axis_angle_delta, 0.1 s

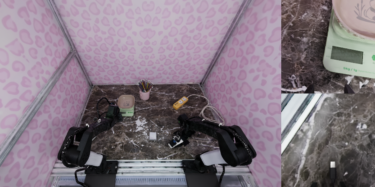R 125 -172 35, -29 45 -84, 84 54 -1, 26. L 339 239 59, 61 -4 -79, 14 -98 16, 36. Camera -119 50 885, 64 1 -77, -1 -100 -1

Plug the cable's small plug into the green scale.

right position: 0.3 0.5 -1.0; rotation: 0.14 -0.22 -0.96 1.6; gripper: 2.6
left rotation: 0.78 -0.18 0.60 0.1; gripper: 3.6
